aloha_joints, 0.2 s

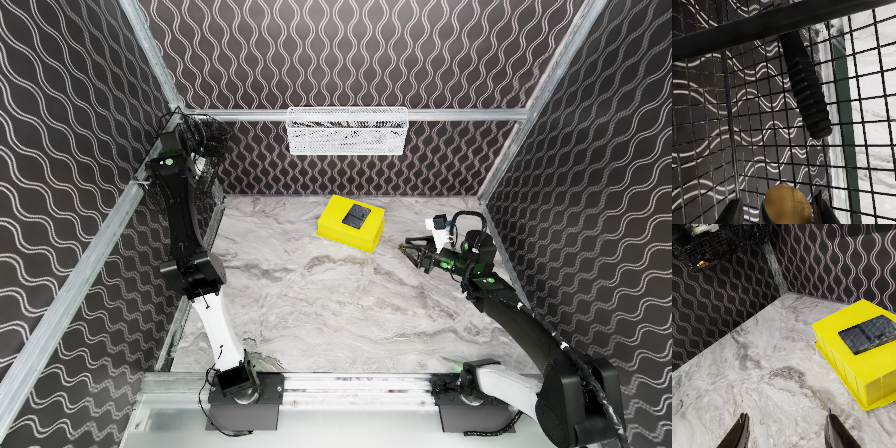R joints 9 65 39 10 -46 9, 318 -135 257, 55 81 -20, 73 -59 -35, 44. L joints 19 128 152 -76 -17 37, 484 522 305, 45 46 -76, -7 -83 -55, 40. Camera -125 58 902, 62 1 -78, 1 -100 0
[0.332, 2.240, 2.654, -1.327, -0.290, 0.647, 0.43, 0.155, 1.138, 0.675, 0.174, -0.798, 0.154, 0.47]

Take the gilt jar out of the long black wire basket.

[0.333, 2.235, 2.640, -1.328, -0.292, 0.647, 0.43, 0.155, 1.138, 0.675, 0.174, -0.798, 0.154, 0.48]
